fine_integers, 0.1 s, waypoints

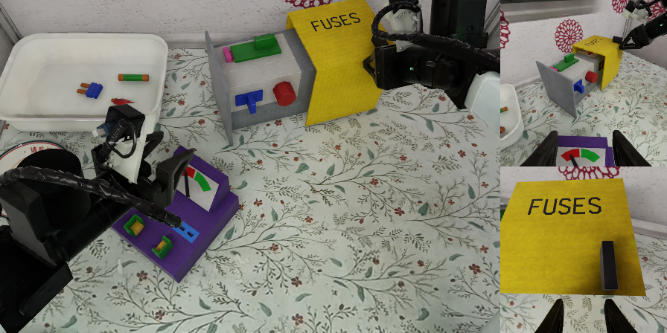R 521 -236 188, 71 27 -65, 31 -95 -6, 36. L 299 113 251, 79 -55 -27, -58 -82 0, 49. Camera 15 5 708, 49 -1 -87, -1 -100 0
52133,-23587,18756,-26714,-3809,-12059,3632,29872,11269,25135,21396,-6790,16308,4917

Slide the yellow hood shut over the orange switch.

53163,-24719,22534,-26441,-3850,-13743,3558,29849,11232,25129,21354,-6777,16276,4958
